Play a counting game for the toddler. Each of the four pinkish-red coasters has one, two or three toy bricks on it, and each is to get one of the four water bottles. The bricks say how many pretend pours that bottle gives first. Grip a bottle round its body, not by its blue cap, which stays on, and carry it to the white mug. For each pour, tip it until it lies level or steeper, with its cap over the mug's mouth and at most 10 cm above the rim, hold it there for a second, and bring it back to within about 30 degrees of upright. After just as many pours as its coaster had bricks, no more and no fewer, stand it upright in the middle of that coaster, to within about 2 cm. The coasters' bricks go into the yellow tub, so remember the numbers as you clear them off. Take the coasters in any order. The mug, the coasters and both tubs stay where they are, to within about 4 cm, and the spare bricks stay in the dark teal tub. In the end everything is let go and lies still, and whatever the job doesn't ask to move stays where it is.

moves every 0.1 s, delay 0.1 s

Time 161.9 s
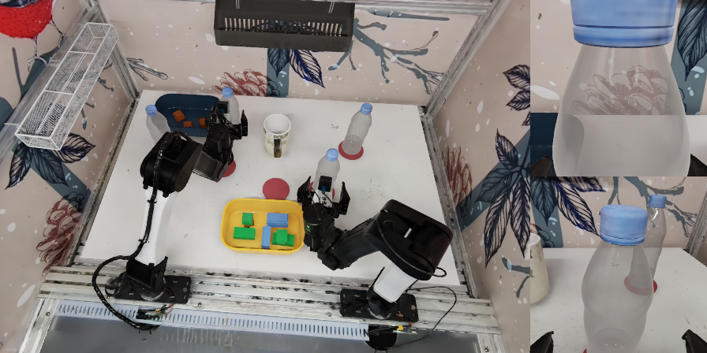C558 R555705366523504597597489478090 L476712441509505599600503491089

R514493487493499494500 L501507504
R517490488493499495500 L501506503
R516489489493498497500 L501506503
R512494492493498496500 L501506503
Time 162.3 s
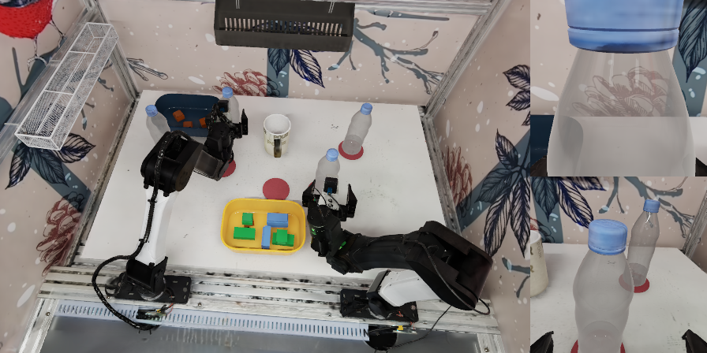C558 R559701362522508597597486479090 L476712441509506599600503491089

R509497495494498496500 L501505502
R507496497495499498500 L501503501
R506492499497500500500
R505488500
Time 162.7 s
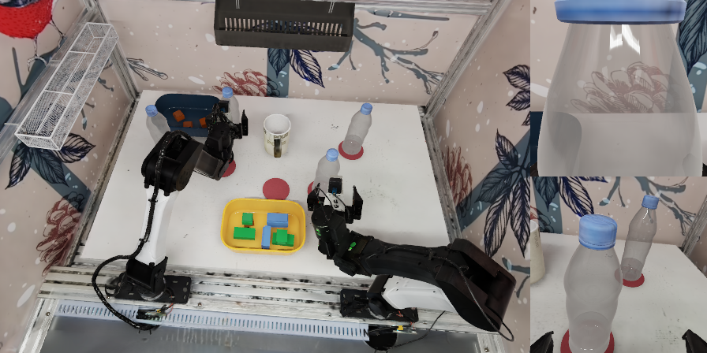C558 R561701360521514597596481482090 L477713442510507599599503490089

R504484501500500504500
R503482501500500504500
R502483502501500505500
R500486502501500504500
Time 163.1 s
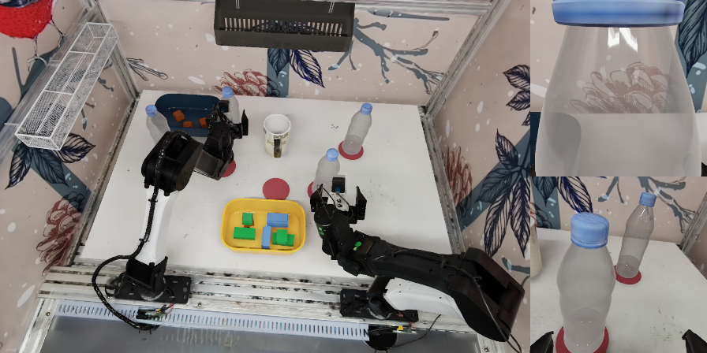C558 R563700359520515597597481483090 L477713442510507599599503490089

R500489502502501503500
R500488502502501504500
R500487503503501504500
R500487503503501504500
